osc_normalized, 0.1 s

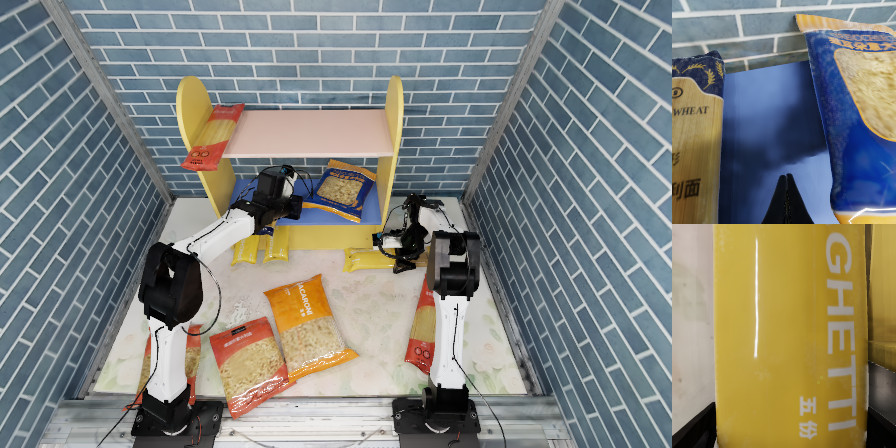R 451 -267 15, -3 33 -94, 100 1 -3, 91. L 550 51 179, 72 -34 -60, -33 -94 13, 0. Camera -123 -65 881, 64 -1 -77, -1 -100 0

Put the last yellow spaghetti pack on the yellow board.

[0.006, 0.000, 0.000, 0.000, -0.009, 0.001, -0.12, -0.002, -0.013, -0.011, 0.004, 0.003, 0.001, 1.00]
